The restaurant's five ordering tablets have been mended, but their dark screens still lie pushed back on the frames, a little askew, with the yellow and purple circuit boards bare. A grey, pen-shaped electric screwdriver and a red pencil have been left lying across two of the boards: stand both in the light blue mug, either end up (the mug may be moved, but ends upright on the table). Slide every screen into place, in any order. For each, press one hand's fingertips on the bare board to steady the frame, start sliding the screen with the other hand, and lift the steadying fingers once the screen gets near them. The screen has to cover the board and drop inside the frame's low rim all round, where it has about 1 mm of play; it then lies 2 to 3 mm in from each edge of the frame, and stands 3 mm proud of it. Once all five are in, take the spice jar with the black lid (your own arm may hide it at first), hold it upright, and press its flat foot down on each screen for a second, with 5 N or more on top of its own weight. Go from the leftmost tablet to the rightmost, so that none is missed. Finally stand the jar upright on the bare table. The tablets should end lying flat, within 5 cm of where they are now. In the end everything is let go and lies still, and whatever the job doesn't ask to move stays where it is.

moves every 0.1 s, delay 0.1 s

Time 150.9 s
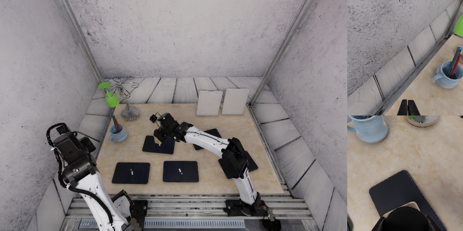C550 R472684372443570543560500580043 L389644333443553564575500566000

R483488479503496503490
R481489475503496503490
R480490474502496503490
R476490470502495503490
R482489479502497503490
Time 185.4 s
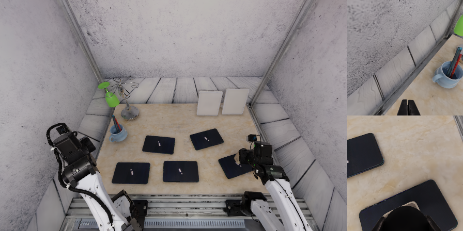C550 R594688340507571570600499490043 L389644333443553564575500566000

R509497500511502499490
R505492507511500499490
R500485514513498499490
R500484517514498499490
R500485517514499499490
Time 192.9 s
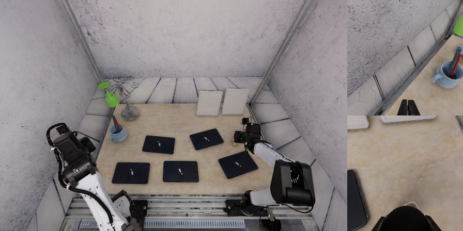C550 R601699376509571570599499488043 L389644333443553564575500566000

R500499499
R500500498501500500490
hold
hold
hold
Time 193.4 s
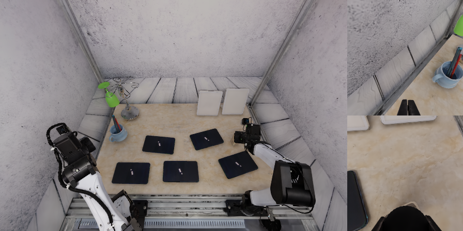C550 R601699376509569571599499488043 L389644333443553564575500566000

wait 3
R500500499500500500535
R500500499500500500535
R500499499500500500530
R501486510505500500500
R502479516509500499500
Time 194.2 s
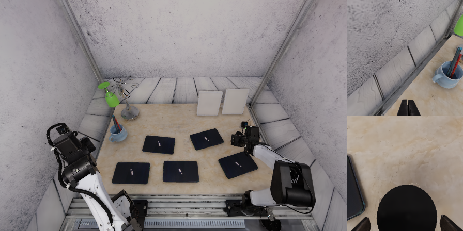C550 R600704371508575565599500488076 L389644333443553564575500566000

R501479516509500499500
R501480516509500499500
R501476508507500500500
R500474498505500500500
R498469485
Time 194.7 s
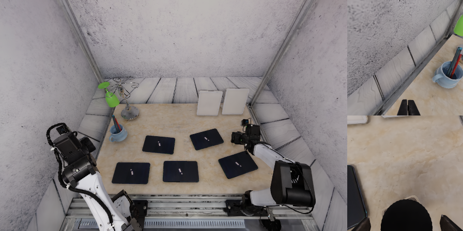C550 R601700374509571570599499488076 L389644333443553564575500566000

R496465474
R496466469
R496470467496500501500
R496480469494500501500
R496489472493500501500
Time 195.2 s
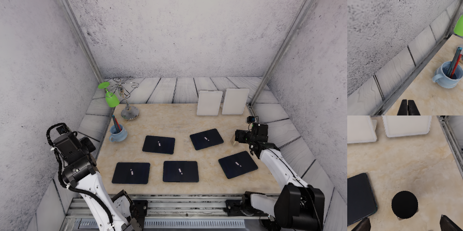C550 R600683368509565575599499488076 L389644333443553564575500566000

R497500479493500501500
R498506485494500501500
R498507490495500501500
R498505493496500501500
R499504494497500501500
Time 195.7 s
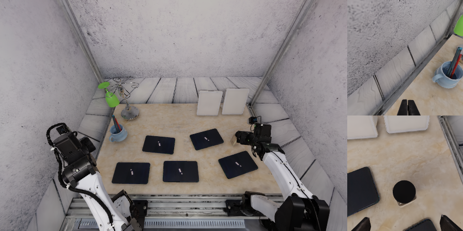C550 R599680364509568573599500488076 L389644333443553564575500566000

R499503495
R499501496
R499500497
R499499498
hold
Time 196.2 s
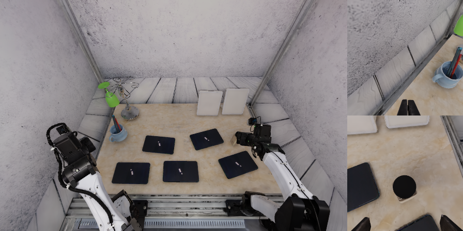C550 R599682362509570571599500488076 L389644333443553564575500566000

hold
hold
hold
hold
hold
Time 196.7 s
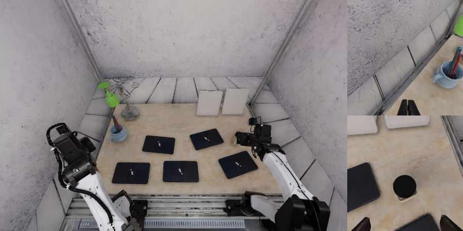C550 R599681362508570571599500488076 L389644333443553564575500566000

hold
hold
hold
hold
hold
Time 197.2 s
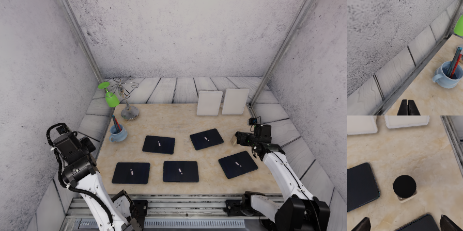C550 R599681362508570571599500488076 L389644333443553564575500566000

hold
hold
hold
hold
hold
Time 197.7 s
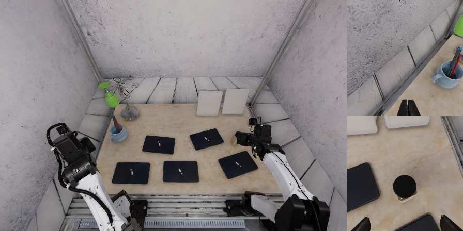C550 R599681362508570571599500488076 L389644333443553564575500566000

done
